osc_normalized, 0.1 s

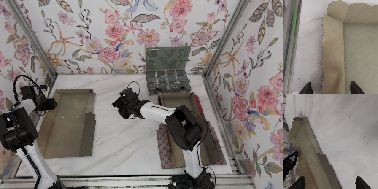R 408 44 103, 46 56 -69, -44 -53 -72, 69. L 518 463 37, 57 -7 -82, -4 -100 6, 52. Camera -108 -28 900, 60 -8 -79, -11 -99 2

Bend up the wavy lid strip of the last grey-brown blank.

[0.000, 0.000, 0.000, 0.000, 0.000, 0.000, -0.47, 0.000, -0.001, -0.003, 0.000, 0.000, 0.000, -0.11]
